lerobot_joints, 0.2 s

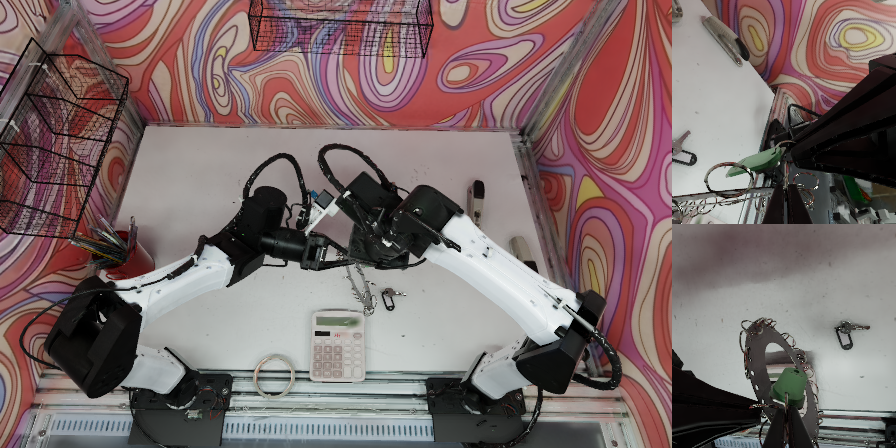R joints 52 88 93 -78 6 59, 213 -69 238, 25 17 -95, -12 -97 -20, 2. L joints -36 83 48 10 58 -36, 212 -33 221, -13 -97 -22, -55 -12 83, 2. Camera -123 -5 932, 50 0 -87, 1 -100 1
{"right_j1.pos": 51.8, "right_j2.pos": 88.1, "right_j3.pos": 93.5, "right_j4.pos": -77.8, "right_j5.pos": 6.0, "right_j6.pos": 58.5, "right_grip.pos": 2, "left_j1.pos": -36.5, "left_j2.pos": 83.3, "left_j3.pos": 48.2, "left_j4.pos": 10.4, "left_j5.pos": 57.9, "left_j6.pos": -35.8, "left_grip.pos": 2}

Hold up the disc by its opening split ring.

{"right_j1.pos": 51.9, "right_j2.pos": 87.7, "right_j3.pos": 93.5, "right_j4.pos": -77.9, "right_j5.pos": 6.5, "right_j6.pos": 59.0, "right_grip.pos": 0, "left_j1.pos": -37.4, "left_j2.pos": 83.8, "left_j3.pos": 49.0, "left_j4.pos": 11.4, "left_j5.pos": 56.7, "left_j6.pos": -38.4, "left_grip.pos": 0}
